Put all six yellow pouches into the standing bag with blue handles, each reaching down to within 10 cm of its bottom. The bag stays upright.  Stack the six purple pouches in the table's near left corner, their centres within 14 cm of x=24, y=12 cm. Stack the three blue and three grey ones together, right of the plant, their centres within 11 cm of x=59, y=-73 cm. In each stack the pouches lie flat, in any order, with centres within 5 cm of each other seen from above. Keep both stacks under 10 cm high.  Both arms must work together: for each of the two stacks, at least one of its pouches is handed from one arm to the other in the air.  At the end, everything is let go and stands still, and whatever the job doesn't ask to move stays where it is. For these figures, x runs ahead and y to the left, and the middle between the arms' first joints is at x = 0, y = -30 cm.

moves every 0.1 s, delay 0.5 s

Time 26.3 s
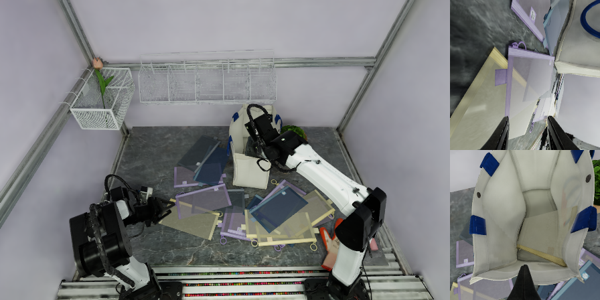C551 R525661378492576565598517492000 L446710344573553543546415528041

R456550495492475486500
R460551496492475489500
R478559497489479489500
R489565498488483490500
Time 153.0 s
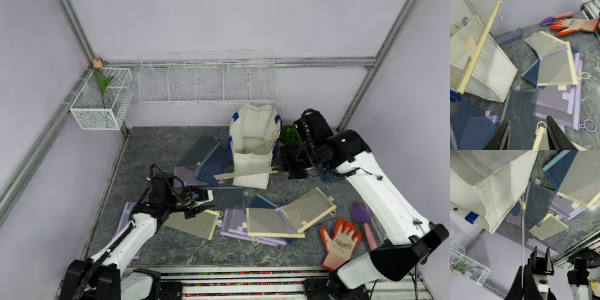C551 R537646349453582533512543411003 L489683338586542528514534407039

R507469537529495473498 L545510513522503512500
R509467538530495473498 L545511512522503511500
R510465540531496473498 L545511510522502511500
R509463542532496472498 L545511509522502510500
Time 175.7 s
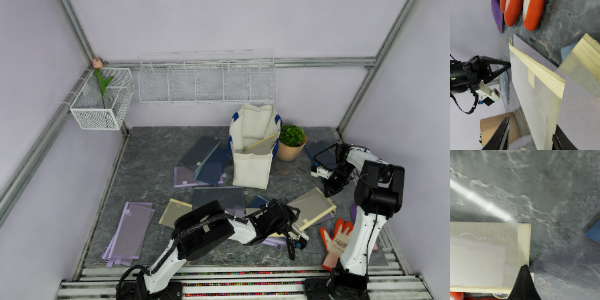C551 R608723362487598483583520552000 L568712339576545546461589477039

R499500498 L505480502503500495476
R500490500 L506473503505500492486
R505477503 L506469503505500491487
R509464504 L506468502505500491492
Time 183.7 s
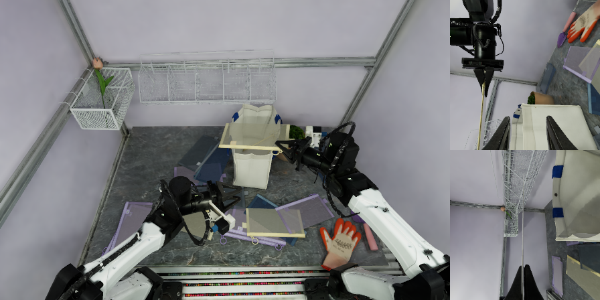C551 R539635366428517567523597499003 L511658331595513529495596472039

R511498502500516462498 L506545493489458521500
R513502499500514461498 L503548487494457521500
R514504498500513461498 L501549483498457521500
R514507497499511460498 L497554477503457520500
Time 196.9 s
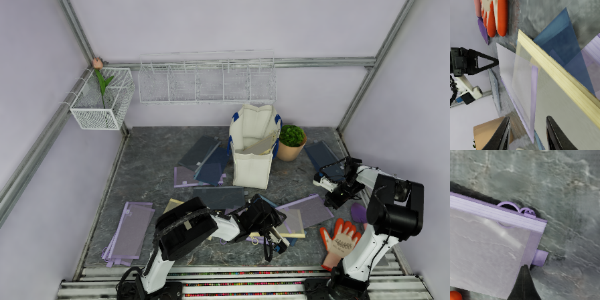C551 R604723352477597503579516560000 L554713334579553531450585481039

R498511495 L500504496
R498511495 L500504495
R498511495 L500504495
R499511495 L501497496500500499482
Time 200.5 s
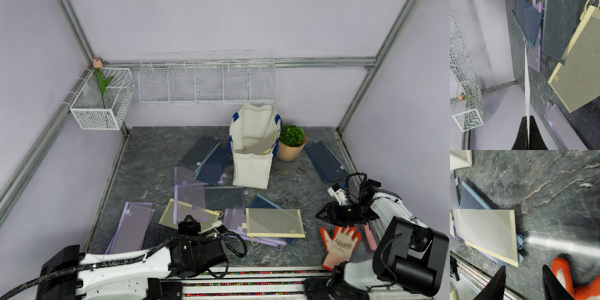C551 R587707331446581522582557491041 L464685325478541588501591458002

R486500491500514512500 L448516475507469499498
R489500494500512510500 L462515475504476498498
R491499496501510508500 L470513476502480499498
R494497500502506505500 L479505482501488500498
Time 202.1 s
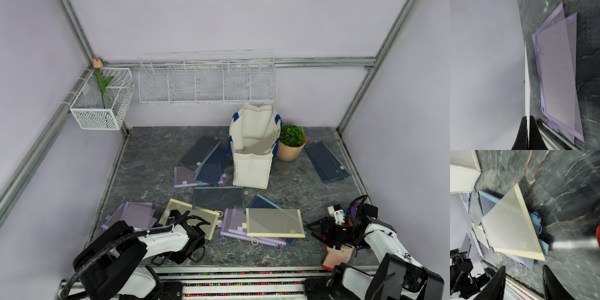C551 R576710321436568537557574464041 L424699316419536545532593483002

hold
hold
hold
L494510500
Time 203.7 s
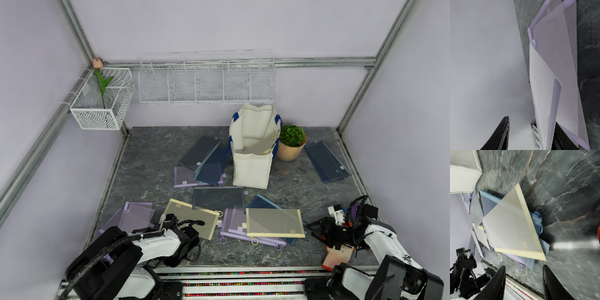C551 R576709321436567538557574464041 L419704315419537545531593480041

L537509487492500482500
L531489484495496486500
L526471482496494490500
L541473493497490486460
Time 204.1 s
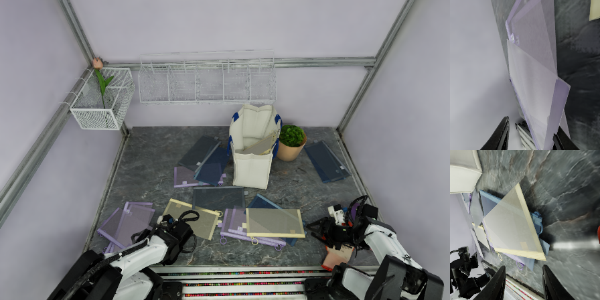C551 R576709321436567538557574464041 L419711314426554540547584473041

L554483501495486480460
L566496508493483476481
L574503510492484473500
L579505511493484472500
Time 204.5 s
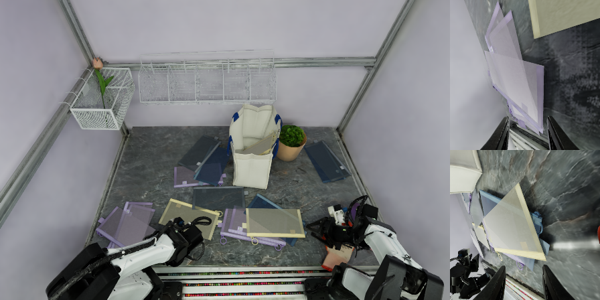C551 R576709321436567538557574464041 L430710312436565540554576464041

L582506512493485471500
L584507513492485471500
L586508514492485471500
L589509515492485471500
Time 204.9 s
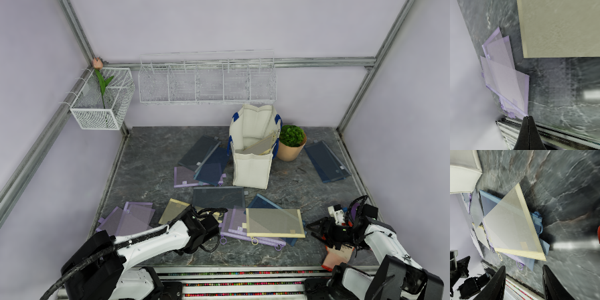C551 R576709321436567538557574464041 L447703315444576533569565468000

L590510515492486471500
L590513514492486472500
L591515514492486472500
L585518513492488474500
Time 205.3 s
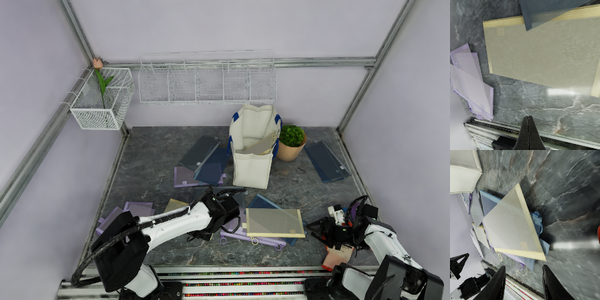C551 R576709321436567538557574464041 L469702322460589522586544475000

L579520512492489476500
L564519508493491480500
L554517505494493483500
L539512501495495488500
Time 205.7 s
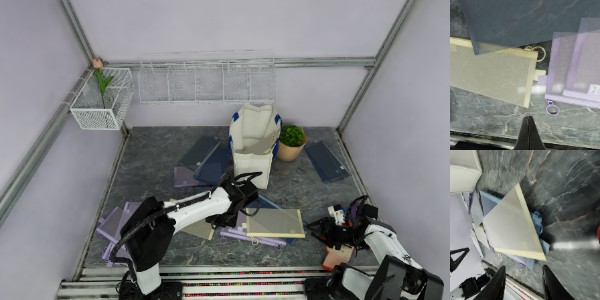C551 R576709321436567538557574464041 L493704328480597513596522485000

L529507500497497490500
L523504499498498492500
L519504498498499493500
L518503499498499494500
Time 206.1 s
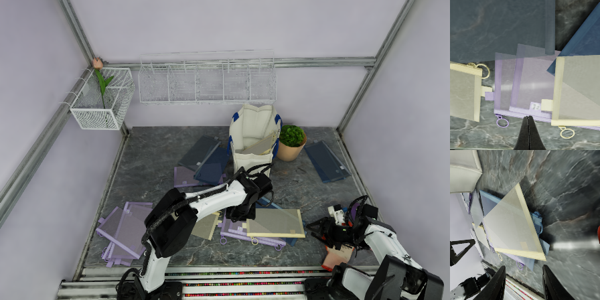C551 R576709321436567538557574464041 L511709333496600507600504494000

L518504499499500494500
L516503499499500495500
L510503499499500497500
L505501500
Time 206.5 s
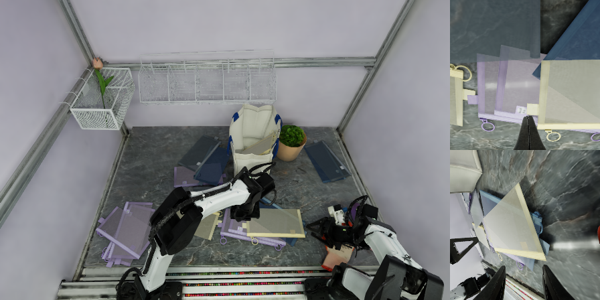C551 R576709321436567538557574464041 L515711334500600504600500497000

L502500501
hold
hold
hold
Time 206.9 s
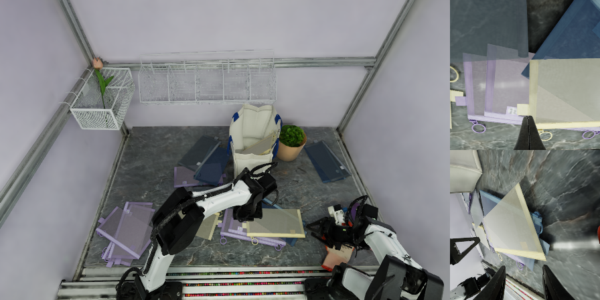C551 R576709321436567538557574464041 L519711333504600503600496497000

L498501500
hold
hold
hold
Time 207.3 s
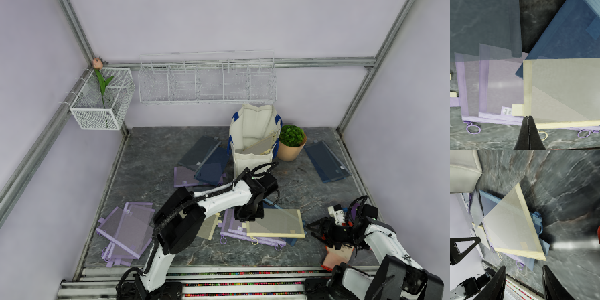C551 R576709321436567538557574464041 L520711333505600503600495497000

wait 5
L499510501499500502500
L500519501498500504500
L500520501498500504500
L501516502498500503500
L503505503
L504499504
L504498503
L503498503
L502498503
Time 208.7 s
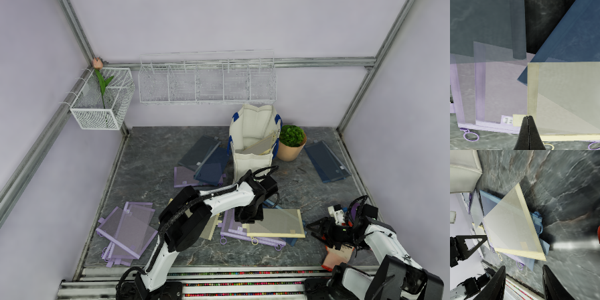C551 R576709321436567538557574464041 L519717332500600499600499497000

L502499502
L502501502
L501502501
L500505500500500501500
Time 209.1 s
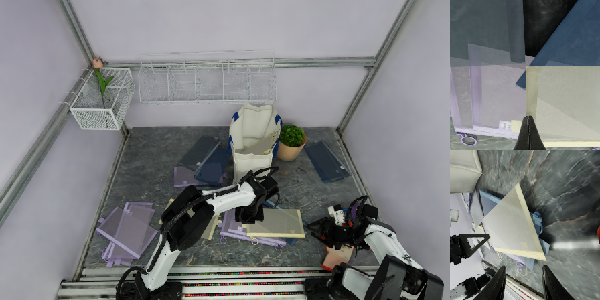C551 R576709321436567538557574464041 L520718333500600499600500497000

L500509500499500502500
L499511499
L499510499
L499507499
L499507499
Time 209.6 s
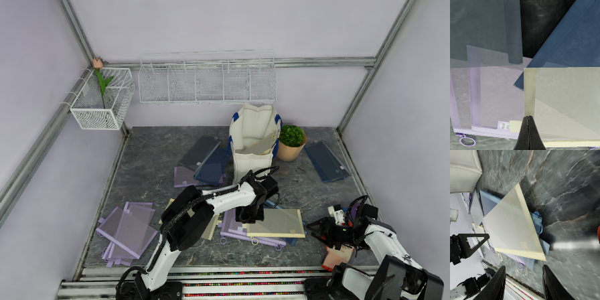C551 R576709321436567538557574464041 L520718333501600500600499497000

L499507499
L499507499
L499507499
L499507499
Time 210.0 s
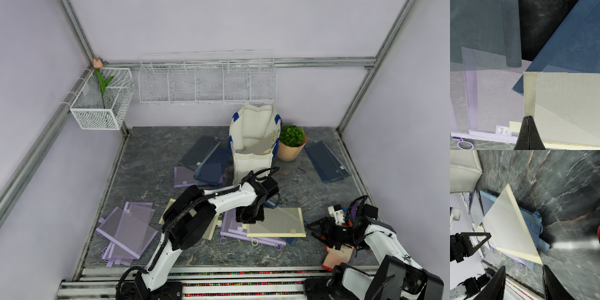C551 R576709321436567538557574464041 L520720333500600499600500497000

L499506499
L499506499
L499507499
L499507499
L500508499
L500508499
L500508499
L500508499
L500508499
L500508499
L500508499
L500508499
L500508499
L500508499
R499511503 L500508499
R497522506 L500508499
R497519506 L500508499
R498509507 L500508499
R500500511 L500508499
R497499509 L500508499
R491499510 L500508499
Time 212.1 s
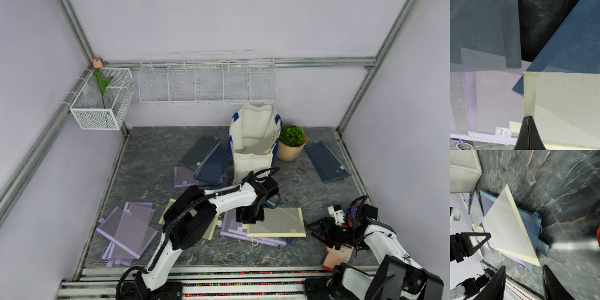C551 R576711322436567538557574464041 L520720333500600499600500498000

R486499512 L500508499
R484500513 L500508499
R486500515499504500500 L500508499
R493500513499504500496 L500508498
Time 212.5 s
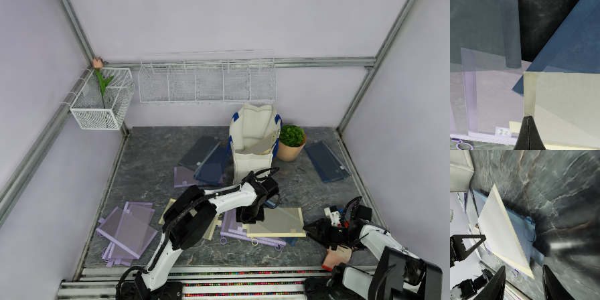C551 R574714323436567537557574465041 L520720333500600499600500498000

R498499511500505500500 L500508498
R502499508500504500500 L500508498
R501500506 L500508498
R501500504 L500507498
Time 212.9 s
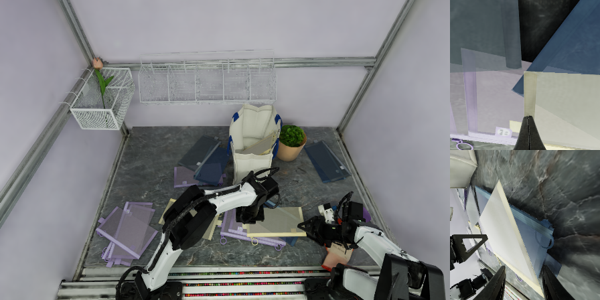C551 R569714324435567535558574467041 L520720333500600499600500498000

R501500504 L500507498
R497485505501501502483 L500507498
R493470506502501504483 L500507498
R488448509504500507477 L500497499
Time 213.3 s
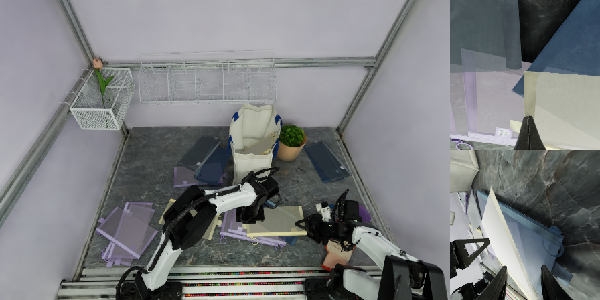C551 R568714326436567537557574465038 L520720333500600499600500498000

R484435509503501509483 L501486498
R486442506499503510483 L492468496
R490458500494504508492 L481453493496501499500
R494476496493503506500 L471440493496501499500
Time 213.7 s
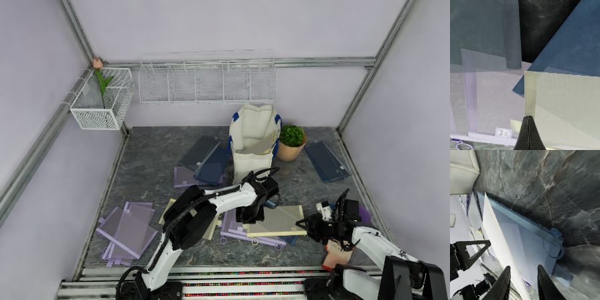C551 R568713327436567538557574465028 L520720334499600500600501498000

R496483496494502504500 L466425497
R497476497497501503500 L477439503502506495500
R498466499 L488461504504511495500
R506449499505503493498 L497483503504516495500
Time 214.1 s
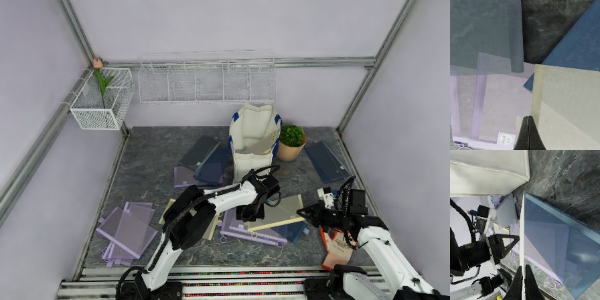C551 R563693332431557544552582475004 L519718335498600501600502498000

R513437497510506484498 L501494505505518496500
R518430492513509477498 L503495507506519495500
R521430487512512474498 L506493510508520493500
R523435485510514475498 L507493511509520493500
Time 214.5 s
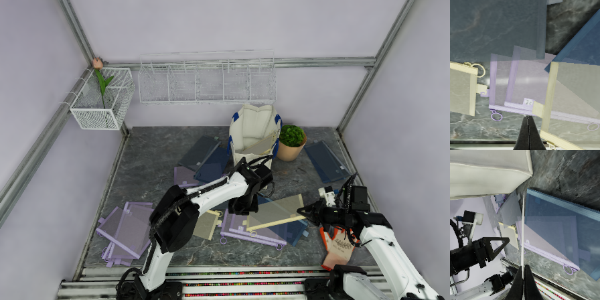C551 R563688332430558542548582468003 L513704336499600501600501497000

R525439484509515476498 L507492513510520492500
R525438488511515477498 L508490514510519492500
R525436491513514478498 L509488515511519491500
R519433504516513480498 L510487516511519491500
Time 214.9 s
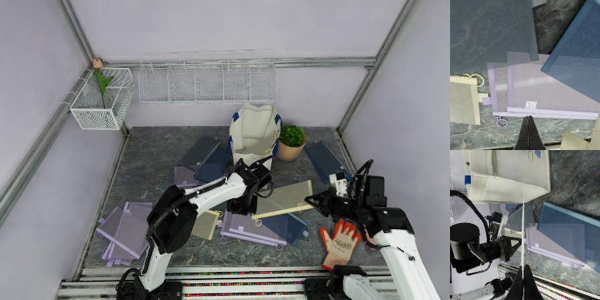C551 R565666332440560554559578479003 L513706337501600503598499482000

R514435517516513482498 L510487516512519491500
R500443533516512483498 L510486516512519491500
R490448543517512485498 L510486516512519491500
R479456550516512485498 L510485516512519491500
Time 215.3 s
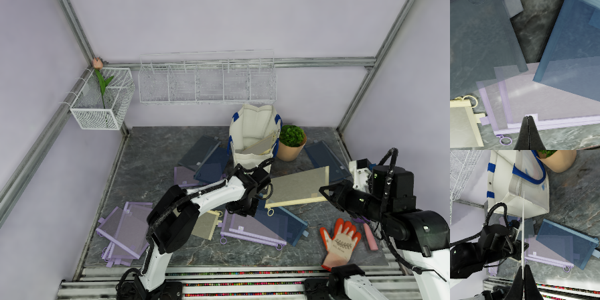C551 R568642327458560568573567486003 L515710339506600507593497464000

R472457554517513486498 L511484516513519491500
R466465556517514485498 L512484516513519490500
R463473556515514483498 L512483515513519490500
R467485550513513483498 L512482514512518490500
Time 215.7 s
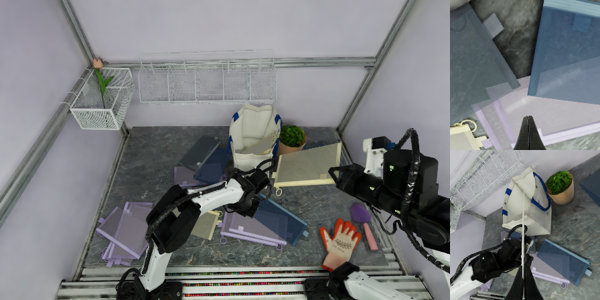C551 R566621331469553579583556495003 L517714341511599512586496449000

R472489545512513484498 L512480514512517490500
R482494533510511487498 L511478512510514490500
R488493526509509490498 L511477510509512491500
R498490515507507494498 L509476508507508491500
